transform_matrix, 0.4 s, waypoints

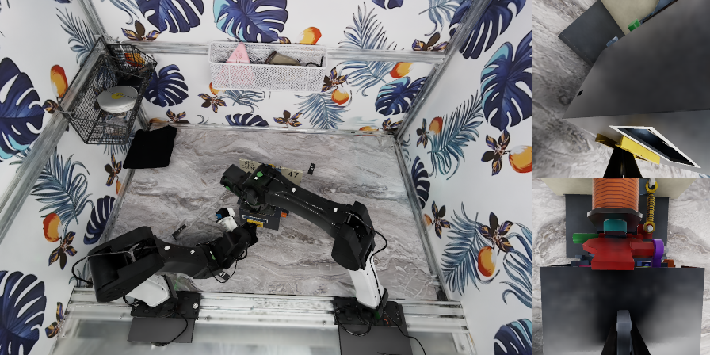R 280 30 155, 35 -7 -93, -19 -98 0, 10. L 243 55 71, 77 -39 -50, 15 -65 75, 0. Camera -144 17 936, 56 0 -83, 3 -100 2
right matrix: 0.916 -0.194 0.352 0.280 -0.182 -0.981 -0.066 0.030 0.358 -0.004 -0.934 0.155; gripper: 0.010
left matrix: 0.616 0.149 0.773 0.243 0.652 -0.647 -0.395 0.055 0.441 0.748 -0.496 0.071; gripper: 0.000

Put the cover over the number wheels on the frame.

right matrix: 0.914 -0.197 0.355 0.285 -0.187 -0.980 -0.064 0.029 0.360 -0.007 -0.933 0.155; gripper: 0.000
left matrix: 0.611 0.149 0.777 0.251 0.654 -0.647 -0.391 0.053 0.445 0.748 -0.493 0.070
